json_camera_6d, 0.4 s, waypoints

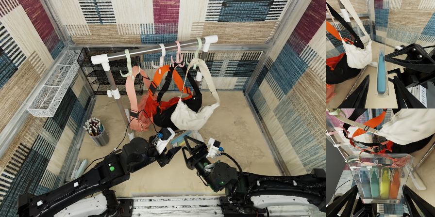R 91 145 650, -55 -65 53, 1 63 78, 92. L 43 135 624, 81 -25 54, 55 64 -53, 51. Camera 881, -1 -62 -78
{"right": {"position": [0.091, 0.145, 0.650], "rotation": [0.838, -0.432, 0.333, 0.014, 0.627, 0.779], "gripper": 0.092}, "left": {"position": [0.043, 0.135, 0.624], "rotation": [0.210, -0.725, -0.656, 0.552, 0.641, -0.533], "gripper": 0.051}}

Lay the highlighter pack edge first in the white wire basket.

{"right": {"position": [0.091, 0.145, 0.651], "rotation": [0.838, -0.434, 0.332, 0.017, 0.628, 0.778], "gripper": 0.052}, "left": {"position": [0.046, 0.135, 0.627], "rotation": [0.208, -0.717, -0.665, 0.545, 0.650, -0.530], "gripper": 0.036}}
